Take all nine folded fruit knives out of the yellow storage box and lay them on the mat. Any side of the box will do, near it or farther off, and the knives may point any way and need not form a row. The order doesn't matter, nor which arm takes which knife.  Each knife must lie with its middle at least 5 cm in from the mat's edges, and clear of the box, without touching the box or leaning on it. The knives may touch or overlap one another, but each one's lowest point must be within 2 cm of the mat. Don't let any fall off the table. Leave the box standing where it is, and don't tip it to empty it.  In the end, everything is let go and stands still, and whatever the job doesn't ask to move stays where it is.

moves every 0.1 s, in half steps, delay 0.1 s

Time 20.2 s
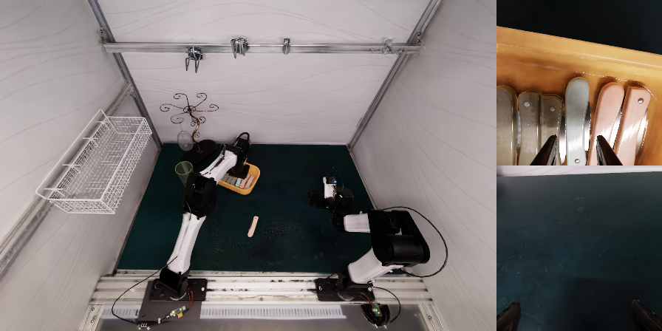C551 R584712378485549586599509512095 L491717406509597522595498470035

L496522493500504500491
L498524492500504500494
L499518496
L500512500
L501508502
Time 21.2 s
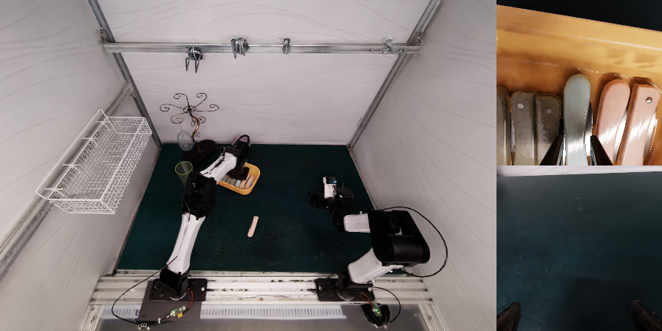C551 R584712378485549586599509512095 L490720405509597523595499468025

L500506500
L497506499
L498508501
L498514501
L500512500
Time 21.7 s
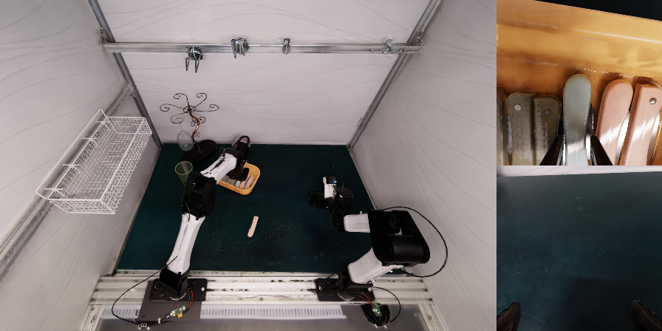C551 R584712378485549586599509512095 L490721405509597523595499468025

L500510500
L499510498
L499510498
L499510496
L499510496
L499510496
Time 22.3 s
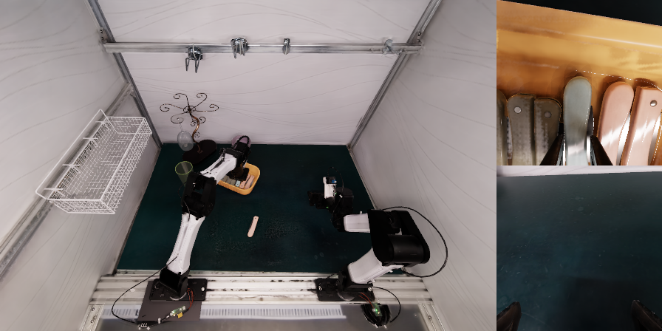C551 R584712378485549586599509512095 L490722405510597524595499468025

L499508498
L499508498
L499508498
L499508498
L499506498
L499506498
L499506498
L499506498
L499506498
L499506498
L497506499498498501494
L497506499498500501494
L499506498498500501488
L499506498498500501489
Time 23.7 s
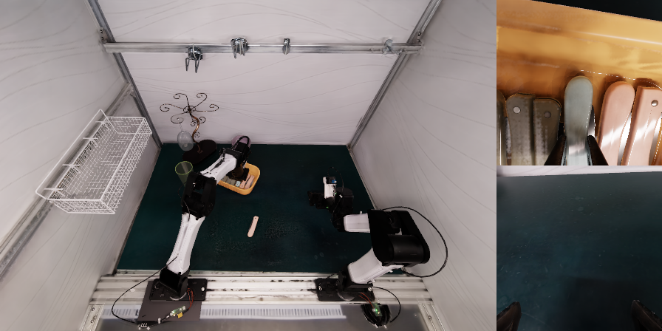C551 R584712378485549586599509512095 L490722405510597523595499468020

L499506498498500501490
L499506498498500501494
L499506498500500500494
L499506498498500501494
L499506498498500501504
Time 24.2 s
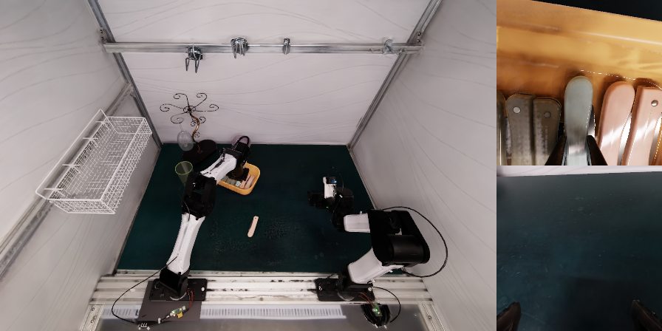C551 R584712378485549586599509512095 L490722405510597523595499468019

L499504498
L499504498
L499504498
L499504498
L500504500
L500504500
L499504498
L499504498
L499504498
L499504498
L499504498
L499508498500500500514
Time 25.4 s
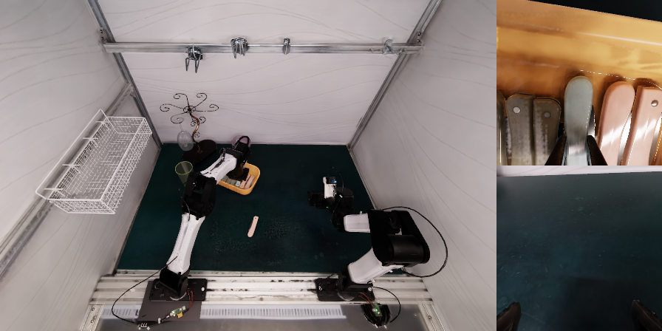C551 R584712378485549586599509512095 L490722405509597523595499468019

L500512500
L499512498
L494512500501498502490
L494512500501498502494
L494512500501498502494
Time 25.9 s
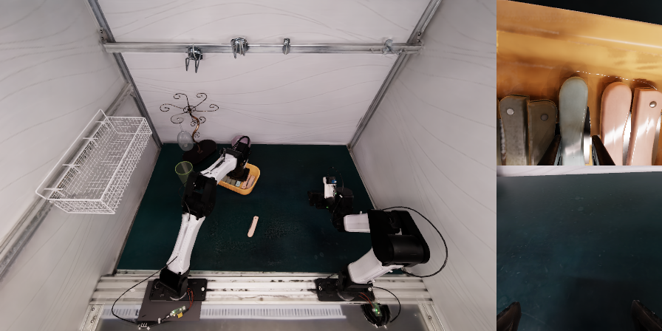C551 R584712378485549586599509512095 L491722405511597523594497467026

L494510500
L494508500
L494508500
L494508500
L494508500
L494508500
L494508500
L494508500
L494508500
L494510500
L494508500
L494508500501498502494
L494508500501498502494
L494508500501498502494
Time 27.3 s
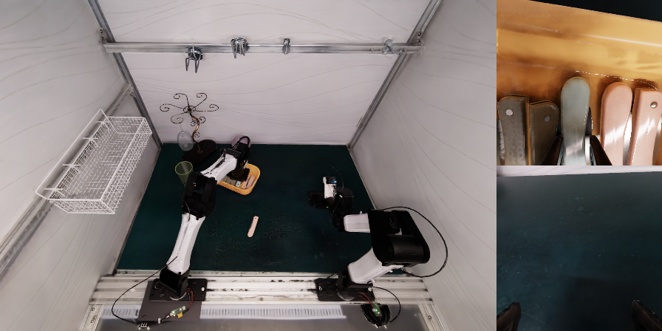C551 R584712378485549586599509512095 L491722405511597523594497467024

L494508500501498502504
L494508500
L492480502
L491450505
L490422507
L492394513
L493378511508500500500
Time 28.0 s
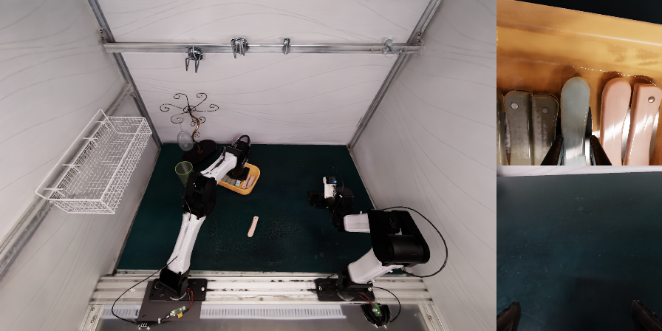C551 R584712378485549586599509512095 L490719405510597521595497467024

L494376502511500496500
L500394475506500500500
L509398455
L523396440506500500500
L535392432511500496500
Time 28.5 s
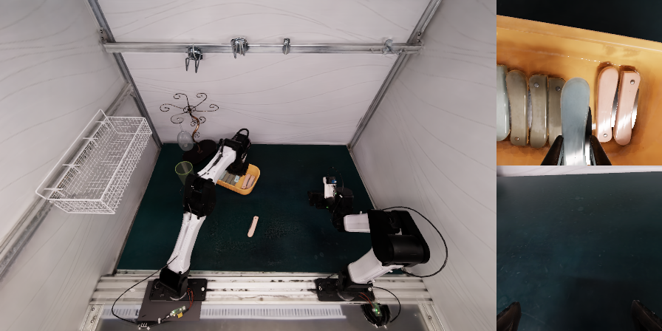C551 R584712378485549586599509512095 L490710402508598517595498468024

L543400422513502496500
L543414422515500495500
L541424431519500494500
L539430437520498492500
L542430441522498491500
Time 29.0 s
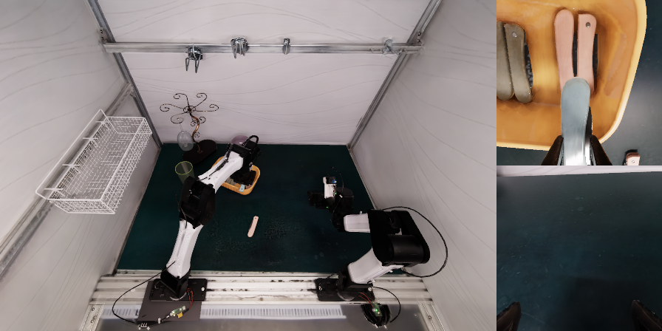C551 R584712378485549586599509512095 L497705383506599513594499465024

L543428443524498488500
L545428442524498488500
L544432440522498489500
L544436440522496489500
L542440439519496488500
